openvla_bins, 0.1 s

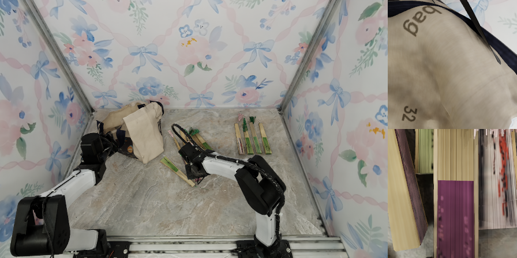R 11 205 950, -8 34 94, 97 -18 15, 30. L -374 24 894, -11 -52 85, -47 -72 -51, 7. Camera 889, 0 -63 -78

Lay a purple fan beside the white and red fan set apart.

130 120 118 126 129 127 0 128 128 128 128 128 128 0
